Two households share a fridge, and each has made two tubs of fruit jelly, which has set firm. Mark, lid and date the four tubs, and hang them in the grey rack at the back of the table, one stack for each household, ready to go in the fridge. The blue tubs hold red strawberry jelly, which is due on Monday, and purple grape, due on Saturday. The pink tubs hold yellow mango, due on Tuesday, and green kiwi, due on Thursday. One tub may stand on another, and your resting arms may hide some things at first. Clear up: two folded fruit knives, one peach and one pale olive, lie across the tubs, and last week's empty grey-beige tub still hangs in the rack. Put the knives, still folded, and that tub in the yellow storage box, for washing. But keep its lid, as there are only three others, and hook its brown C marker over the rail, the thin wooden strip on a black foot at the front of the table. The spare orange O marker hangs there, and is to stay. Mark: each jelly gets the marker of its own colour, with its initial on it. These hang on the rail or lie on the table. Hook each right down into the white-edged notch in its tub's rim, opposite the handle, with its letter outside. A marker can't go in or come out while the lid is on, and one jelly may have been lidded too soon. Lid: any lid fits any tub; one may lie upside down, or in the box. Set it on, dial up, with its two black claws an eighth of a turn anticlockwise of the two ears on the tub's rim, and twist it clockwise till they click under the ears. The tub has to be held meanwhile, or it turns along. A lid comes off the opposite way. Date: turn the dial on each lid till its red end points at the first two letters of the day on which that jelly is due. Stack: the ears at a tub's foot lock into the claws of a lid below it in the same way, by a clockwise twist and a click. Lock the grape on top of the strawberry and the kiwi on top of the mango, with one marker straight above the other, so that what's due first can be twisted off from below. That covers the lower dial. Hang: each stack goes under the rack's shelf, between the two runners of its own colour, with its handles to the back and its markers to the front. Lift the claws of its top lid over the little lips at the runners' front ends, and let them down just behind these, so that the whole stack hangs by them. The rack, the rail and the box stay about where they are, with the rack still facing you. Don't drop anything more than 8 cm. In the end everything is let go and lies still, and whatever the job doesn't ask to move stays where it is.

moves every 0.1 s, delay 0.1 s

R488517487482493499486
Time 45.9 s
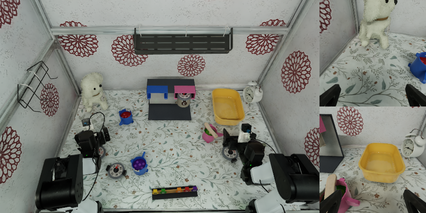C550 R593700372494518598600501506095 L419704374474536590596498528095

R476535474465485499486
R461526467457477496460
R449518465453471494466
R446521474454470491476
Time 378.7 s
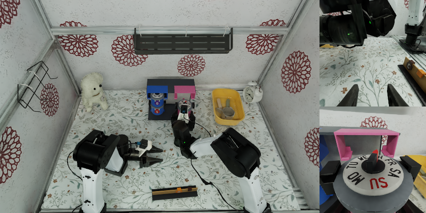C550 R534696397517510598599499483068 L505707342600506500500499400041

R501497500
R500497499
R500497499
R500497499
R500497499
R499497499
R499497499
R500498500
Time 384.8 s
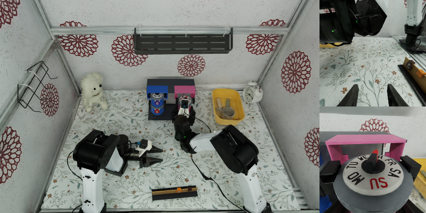C550 R535694403516509598599500483068 L505707342600506500500499400041

hold
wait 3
R500500502
R499499504
R499499504
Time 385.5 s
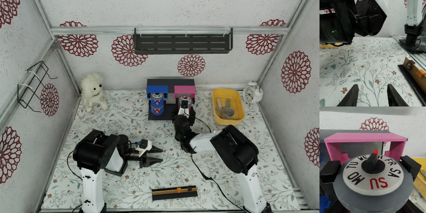C550 R535695404517509598599500483068 L505707342600506500500499400041

R500499503
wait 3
R501501504
R501501507
R501501509
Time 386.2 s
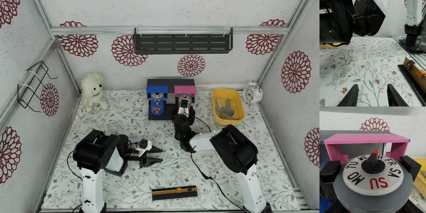C550 R534695405516509598599500483068 L505707342600506500500499400041

R501500510
R500499509
R499498508
R499499505
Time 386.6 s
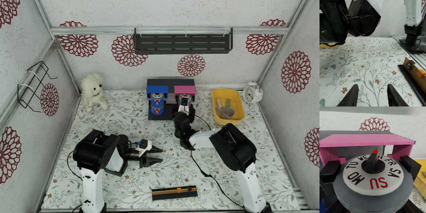C550 R535695408517509598599500483068 L505707342600506500500499400041

R499500502
hold
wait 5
R500500505
R501501510499500500490
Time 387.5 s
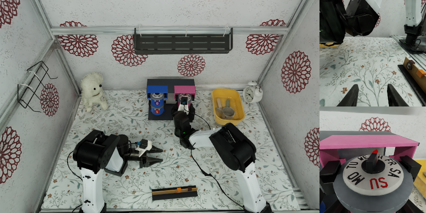C550 R535695409517509598599500483068 L505707342600506500500499400041

R501501514
R502501515
R501501514
R500501513
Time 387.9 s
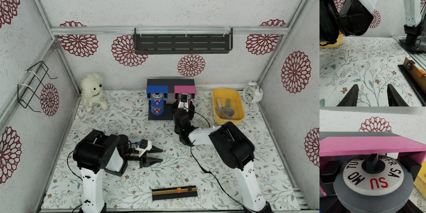C550 R535695413517510598599500483068 L505707342600506500500499400041

R500504509
R500507505
R500506501
R499503500
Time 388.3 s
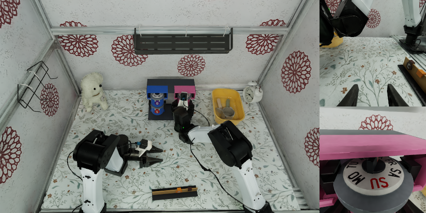C550 R535696416517510598599500483068 L505707342600506500500499400041

R499502500
R499502500
R500502500
R500503500
R500502500
R500502500
R499502500
R500502500
R500502500
R500502499
R500502499
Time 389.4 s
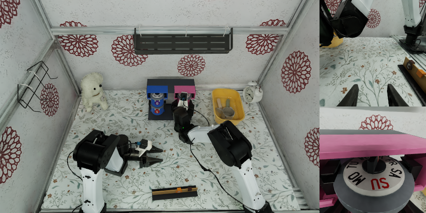C550 R535696416517510598599500483068 L505707342600506500500499400041

R500502499500500500521
R500502499500500500521
R500502499500500500519
R500506499
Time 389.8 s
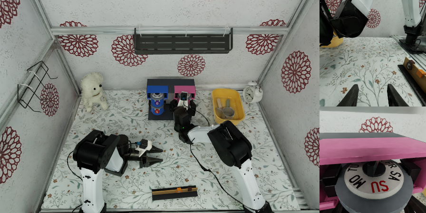C550 R535695416517508598599501483087 L505707342600506500500499400041

R500506499
R500506499
R498498482501501501500
R496490465503502503500
R499492453502502503500
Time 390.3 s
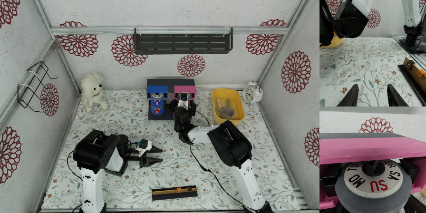C550 R535696415517508598599501483087 L505707342600506500500499400041

R498487448502501502500
R502486459502501502500
R507495470500502501500
R508500482
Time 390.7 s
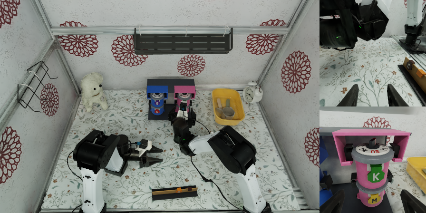C550 R533696401515508599599500485087 L505707342600506500500499400041

R508502488498503499500
R505498492
R504496493
R503496493
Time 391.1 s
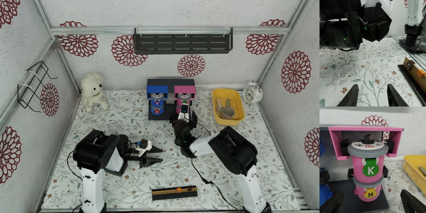C550 R534698399516509598599500484087 L505707342600506500500499400041

R503496493
R502496494
R502497496
R502500498
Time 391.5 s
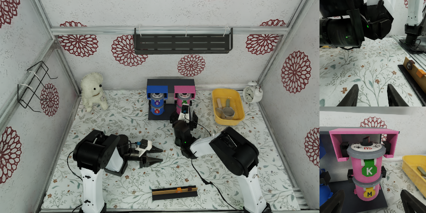C550 R535696398517508598599501483087 L505707342600506500500499400041

R501504499
R501505499
R500504500
R500503500
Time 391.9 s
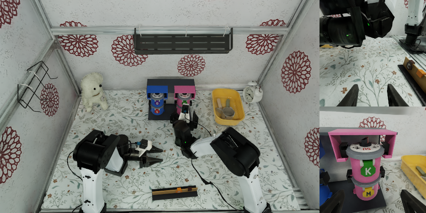C550 R535696397518509598598500482087 L505707342600506500500499400041

hold
hold
hold
hold
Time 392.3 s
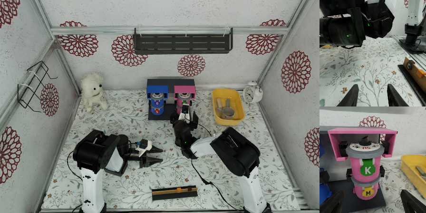C550 R535696397518509598598499482087 L505707342600506500500499400041

hold
hold
hold
hold
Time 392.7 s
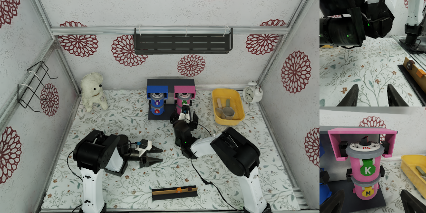C550 R535696397518509598598499482087 L505707342600506500500499400041

hold
hold
hold
hold
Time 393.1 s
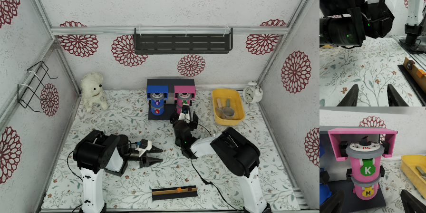C550 R535696397518509598598499482087 L505707342600506500500499400041

done
